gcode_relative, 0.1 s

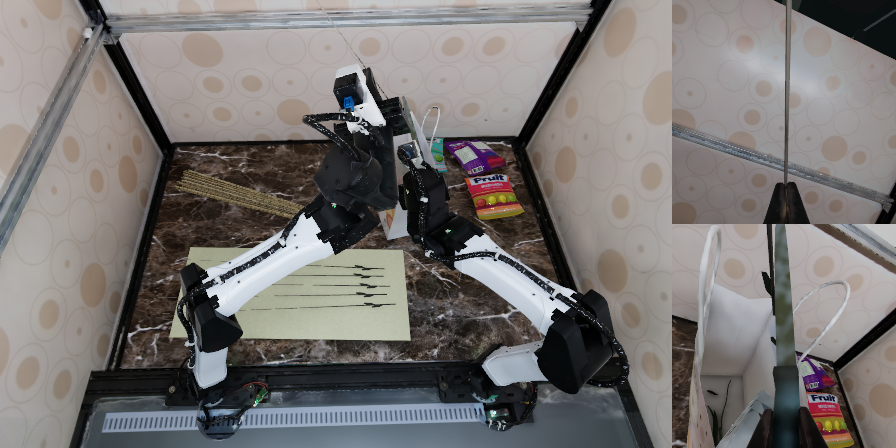R 397 -166 301, 95 -16 -25, -3 -90 43, 17. L 338 -27 586, 94 5 33, -8 -92 37, 1. Camera -172 27 985, 53 -1 -85, -1 -100 0

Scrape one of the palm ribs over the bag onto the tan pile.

T1 G91 G1 X0.4 Y-0.7 Z-1.3 A-0.1 B0.0 C-0.2 S0.0
T2 G91 G1 X-5.2 Y4.8 Z9.5 A0.2 B0.1 C0.1 S0.0
